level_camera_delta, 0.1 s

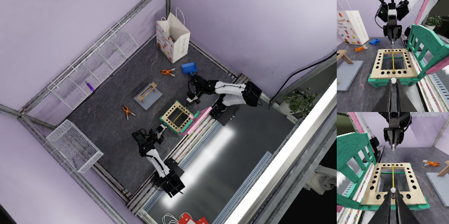R 120 1346 406, -64 31 -70, -73 2 68, 9. L -16 1326 261, 66 31 68, 72 0 -70, 9. Camera 1498, 0 96 27, 100 0 0

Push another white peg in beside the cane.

R499504502500500500491 L513503514498499499491
